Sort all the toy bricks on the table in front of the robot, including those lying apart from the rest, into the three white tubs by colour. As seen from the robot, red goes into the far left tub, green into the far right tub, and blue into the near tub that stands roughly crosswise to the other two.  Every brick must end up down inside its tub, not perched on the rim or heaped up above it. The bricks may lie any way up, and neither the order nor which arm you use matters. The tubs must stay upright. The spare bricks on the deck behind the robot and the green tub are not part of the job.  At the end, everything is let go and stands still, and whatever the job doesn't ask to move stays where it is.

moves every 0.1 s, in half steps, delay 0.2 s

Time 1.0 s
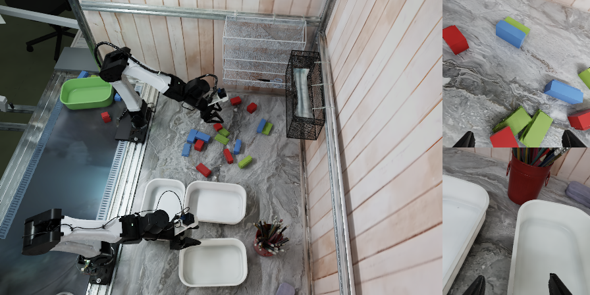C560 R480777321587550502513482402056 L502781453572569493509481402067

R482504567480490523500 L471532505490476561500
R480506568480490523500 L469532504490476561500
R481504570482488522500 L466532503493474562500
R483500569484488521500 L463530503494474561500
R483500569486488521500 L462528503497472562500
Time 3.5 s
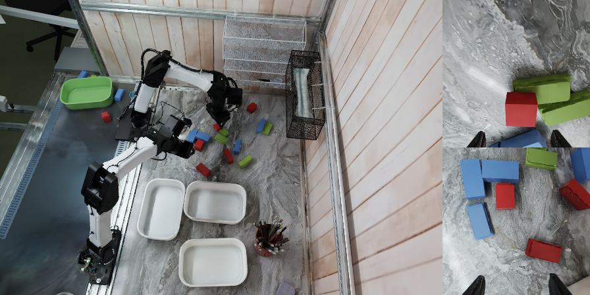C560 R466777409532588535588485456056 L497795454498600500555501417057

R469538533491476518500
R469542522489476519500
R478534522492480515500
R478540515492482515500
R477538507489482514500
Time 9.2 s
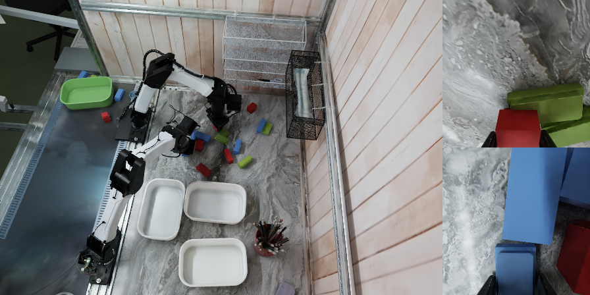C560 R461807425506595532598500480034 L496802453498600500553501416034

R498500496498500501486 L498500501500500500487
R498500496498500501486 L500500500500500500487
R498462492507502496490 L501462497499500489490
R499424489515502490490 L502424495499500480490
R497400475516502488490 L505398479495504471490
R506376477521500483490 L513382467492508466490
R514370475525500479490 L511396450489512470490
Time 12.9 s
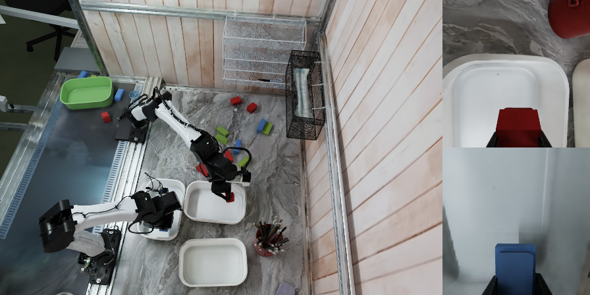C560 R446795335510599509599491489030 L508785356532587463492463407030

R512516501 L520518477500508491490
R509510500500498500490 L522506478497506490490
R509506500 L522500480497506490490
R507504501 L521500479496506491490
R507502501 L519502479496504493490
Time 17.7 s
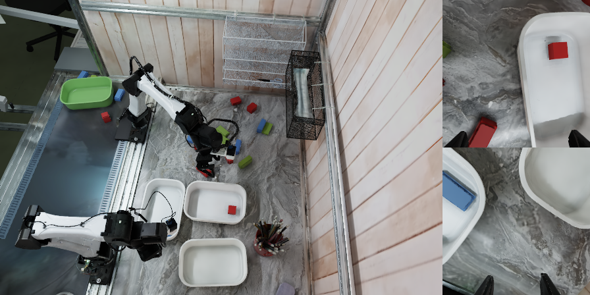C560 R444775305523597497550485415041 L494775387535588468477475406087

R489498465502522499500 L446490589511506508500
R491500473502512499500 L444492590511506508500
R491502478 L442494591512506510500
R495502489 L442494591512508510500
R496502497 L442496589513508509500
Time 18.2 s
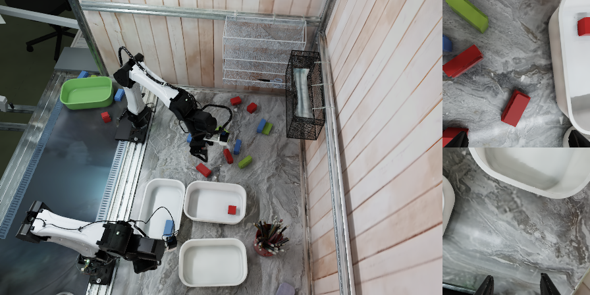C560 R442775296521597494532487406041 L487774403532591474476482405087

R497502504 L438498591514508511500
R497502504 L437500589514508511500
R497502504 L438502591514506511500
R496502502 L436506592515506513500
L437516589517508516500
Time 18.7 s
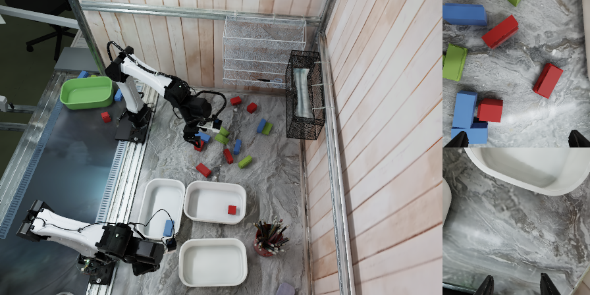C560 R442775295521597494532487406041 L480773420529594481474488404087

L438526587518508518500
L440548577519508524500
L443562569520508526500
L452568551519508529500
L461566537516508528500
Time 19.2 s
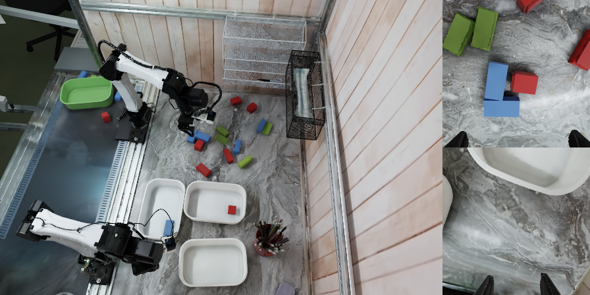C560 R441776295522597494533487406041 L472778435521597489473495404087

L470552526512506523500
L474544520510502520500
L481536516508502516500
L482536513507500514500
L481534512505500515500
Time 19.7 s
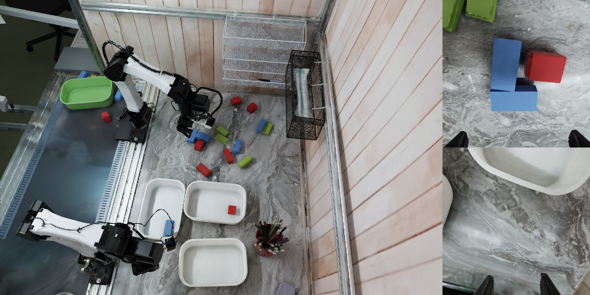C560 R441776295522597494533487406041 L468788440509600496469499405087

L480530510504498513500
L480526510504498513500
L480522510504498512500
L478522511504498512500
L478522511504498512500
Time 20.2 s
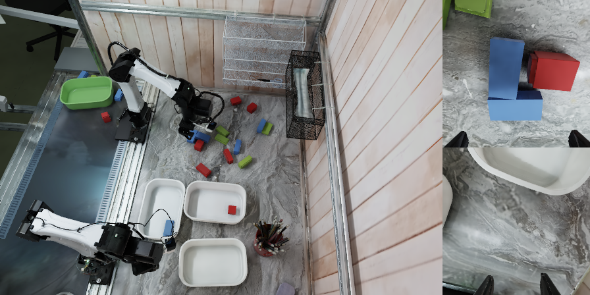C560 R441776295522597494533487406041 L469793441504600499468500405087

L478522511504498512500
L478518511504498512500
L478512511503498510500
L478508511503498510500
L476508510503498510500
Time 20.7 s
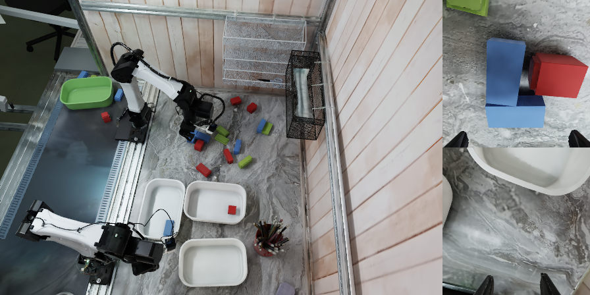C560 R442776295522597494533487406041 L469795441502600499468500405087

L476508510503498510500
L476508510503498510500
L478506511503498510500
L484502508502498508500
L487502504
L490500503
L494500501
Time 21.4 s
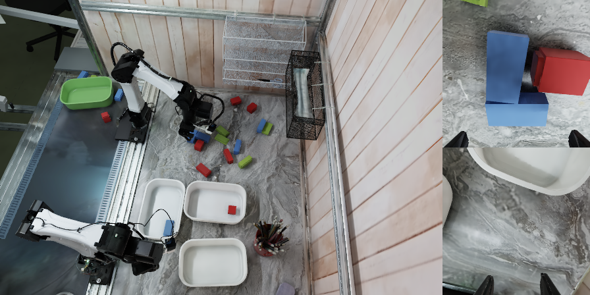C560 R442776295522597494533487406041 L467796442500600500469500405087

hold
hold
hold
hold
L502514499
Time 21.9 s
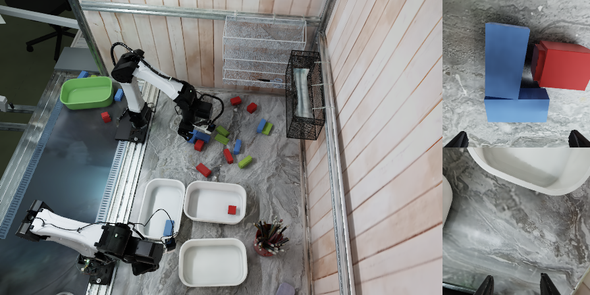C560 R442776295522597494533487406041 L466796442498600500469500405087

L501526502
L501534502499502498500
L507526501
L514520497498502492500
L516516496498502492500
L514518497499502494500
L514518497499502494500
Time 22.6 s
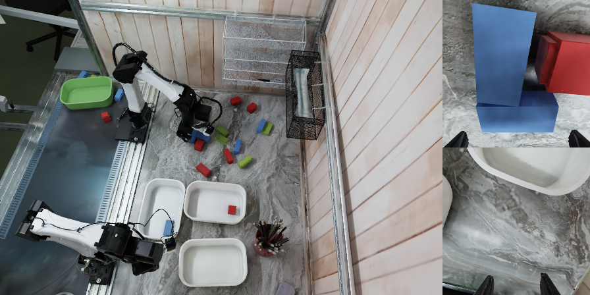C560 R442776295522597494533487406041 L464801443496600501469500405087

L514518497499502494500
L513518498499502494500
L513512498
L513506498
L513502498
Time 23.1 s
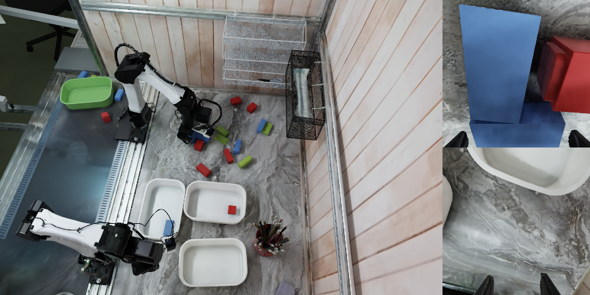C560 R442776295522597494533487406041 L464805443496600501469500405087

L512500496
L510500497
L508500498
L506500499
hold
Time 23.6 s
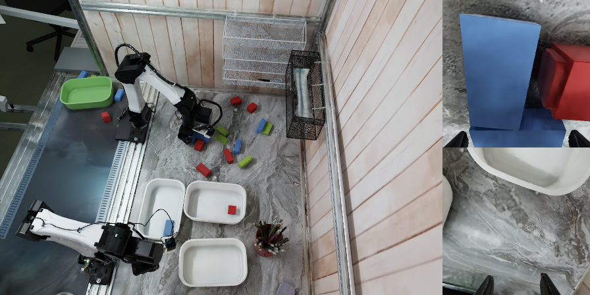C560 R442776295522597494533487406041 L465805442498600501468500405087

hold
hold
hold
L500500500500500500461
L500500500500500500461
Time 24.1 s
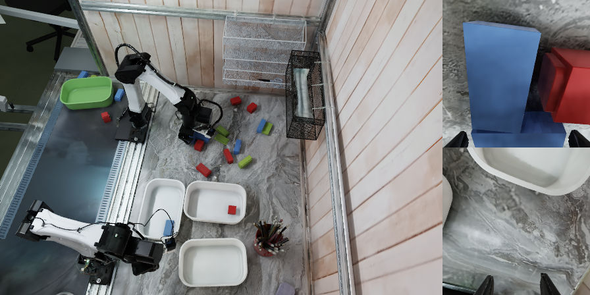C560 R442776295522597494533487406041 L466805442499600501468500405087

L500500500500500500480
L500500500500500500487
L500500500500500500487
L500500500500500500487
L500462496496500493490
L501426493494500483490
L501400479490498476490
L499390467489494474490
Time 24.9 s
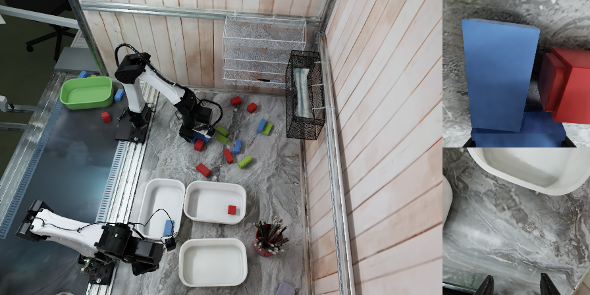C560 R442776295522597494533487406041 L466804442500600500468500405063

L496404451488494481490
L489418443489490487490
L486432436489488492490
L485436429488486493490
L487444424486484494490
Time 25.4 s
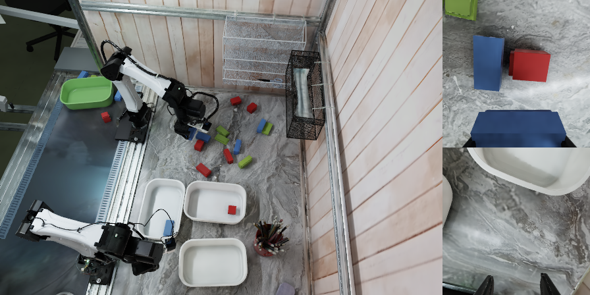C560 R442776295522597494533487406041 L465788435513599495467500406063

L488448421484482495490
L489454419485482496490
L490458416486482498490
L489468414487482502490
L489474414488482504490
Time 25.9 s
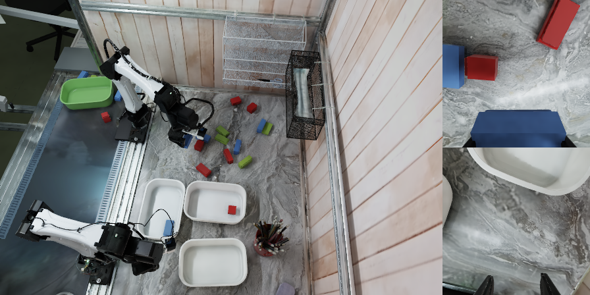C560 R442776295522597494533487406041 L462780419516598489469494405063

L489478414489482505490
L489478414489482505490
L490480411491482504490
L488482412491484504490
L488484412491484504490
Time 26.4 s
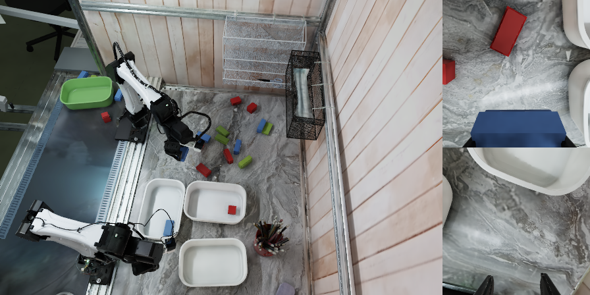C560 R442776295522597494533487406041 L459778401514598486473490404063

L487484415492484506490
L486484413494484505490
L485484411494484505490
L483488412494486505490
L485490416496486506490
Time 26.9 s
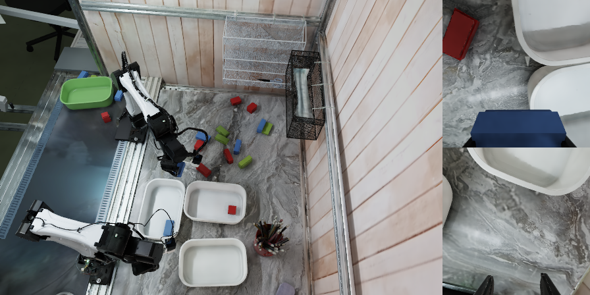C560 R442776295522597494533487406041 L456778383511598484478487403063

L486498418499486507490
L485506420500486509490
L483524430504486509490
L481538440510486511490
L484552454514486511490
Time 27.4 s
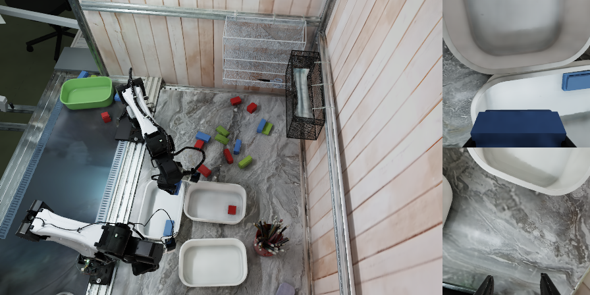C560 R442776295522597494533487406041 L454780365509598484482486403063

L488556470514486511490
L489550483514488511490
L493528490510490506490
L494518492507492505490
L493516495507492505490
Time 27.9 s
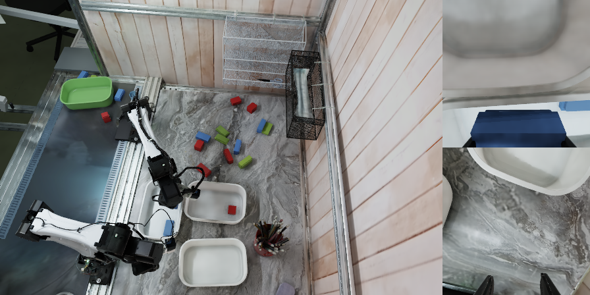C560 R442776295522597494533487406041 L453793357503600493488494401063

L494514496507494505490
L493518499507494505490
L492514502506494504490
L492510502506496504490
L493506499504496503490
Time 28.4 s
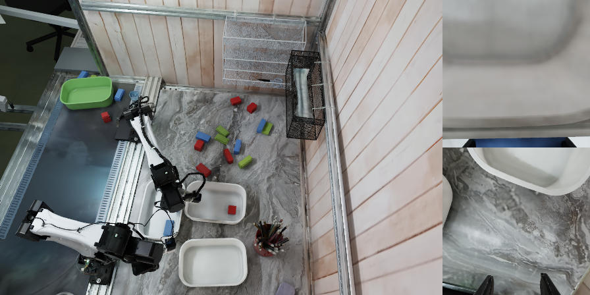C560 R442776295522597494533487406041 L453798356501600498490498401063

L493506499504496503490
L493508499504496504490
L493508499504496504490
L493504499504496503490
L492498502
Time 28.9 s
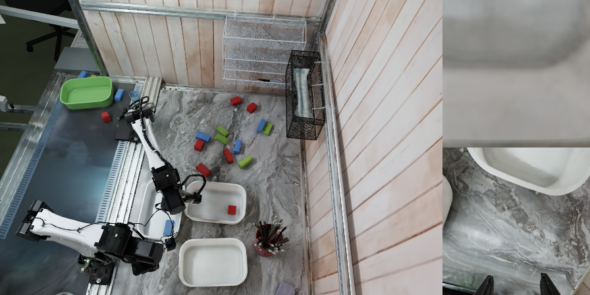C560 R442776295522597494533487406041 L453801357500600500490500400063

L493494499501496502514
L493494499501496502511
L493494499501496502508
L494494501
L496496500
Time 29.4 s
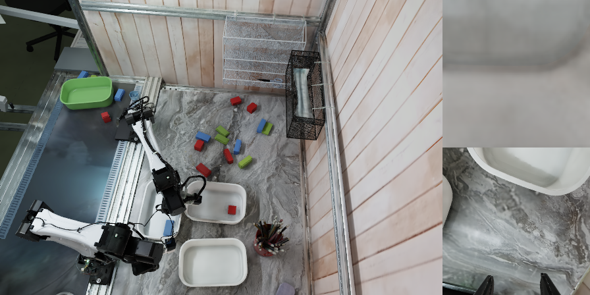C560 R442776295522597494533487406041 L452802357500600501491501400073

L496498502
hold
hold
hold
R502496508500498500500 L499468498494502496500
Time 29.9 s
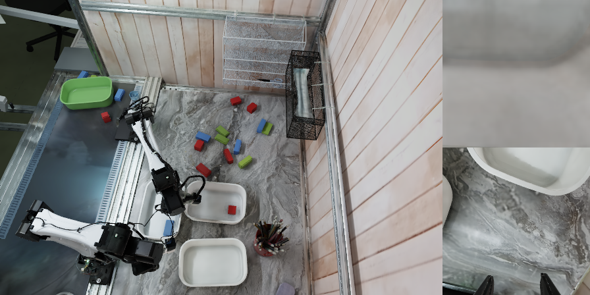C560 R442776295522597494533487407041 L452801357499600501492501400073

R504492518501496497500 L501438497486502494500
R505492520 L502426499483500493500
R511492539501494497515 L509402505479500488500
R515492557504492498515 L513392513476500487500
R515494553504494498508 L514414515481500489500
R519494556505498497500 L525426528482504487500
R524492562505498497500 L539434539483506484500
